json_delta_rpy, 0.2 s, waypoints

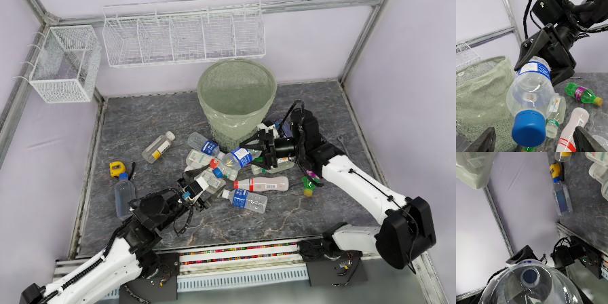R 256 -38 269, 9 97 -23, -27 -20 -94, 60. L 182 61 270, 57 -82 1, -78 -54 -31, 66. Camera -110 32 940, 48 -2 -87, -9 -100 -2

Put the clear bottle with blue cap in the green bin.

{"right": {"rotation": {"roll": 0.0, "pitch": 0.0, "yaw": 0.1}, "grip": 0.21}, "left": {"position": {"x": 12.0, "y": -5.6, "z": -3.7}, "grip": 0.64}}
